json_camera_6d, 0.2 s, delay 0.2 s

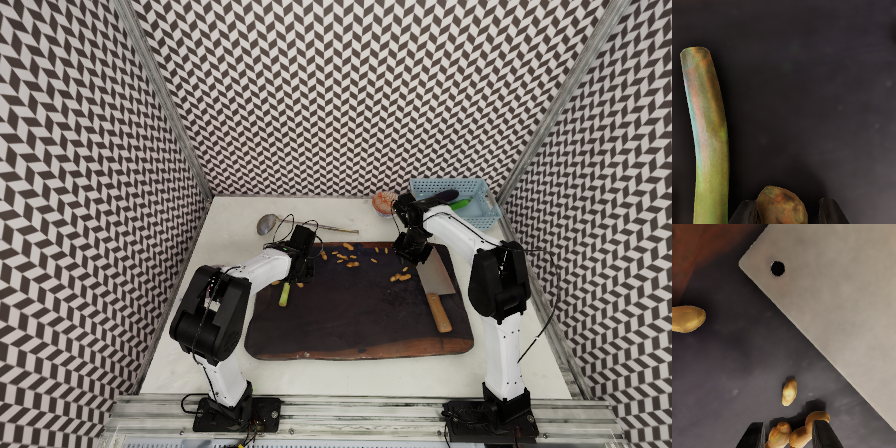R 220 120 927, 0 64 77, 82 44 -36, 28. L -112 156 928, 0 30 95, 100 3 -1, 34. Camera 865, 1 -63 -77
{"right": {"position": [0.220, 0.120, 0.927], "rotation": [0.569, -0.632, 0.526, 0.822, 0.441, -0.360], "gripper": 0.028}, "left": {"position": [-0.112, 0.156, 0.928], "rotation": [0.028, -0.953, 0.303, 1.000, 0.026, -0.012], "gripper": 0.034}}

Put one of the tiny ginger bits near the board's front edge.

{"right": {"position": [0.221, 0.129, 0.941], "rotation": [0.582, -0.626, 0.519, 0.813, 0.452, -0.367], "gripper": 0.027}, "left": {"position": [-0.112, 0.156, 0.928], "rotation": [0.029, -0.952, 0.303, 1.000, 0.027, -0.012], "gripper": 0.032}}
